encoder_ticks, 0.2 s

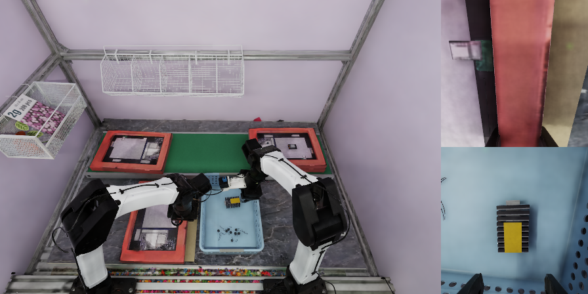R joints 19 103 75 -59 -16 -77, 307 -150 78, -3 27 -96, 99 12 0, 50. L joints -49 108 70 -53 -9 -49, 237 71 30, 9 9 -99, 0 -100 -9, 31. Camera -108 -61 873, 63 0 -78, 0 -100 1
2267,3220,2904,1375,1866,1167,50,1495,3271,2850,1444,1942,1495,31

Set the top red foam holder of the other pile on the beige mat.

2311,3251,2872,1473,1870,1214,52,1494,3269,2850,1448,1942,1496,0
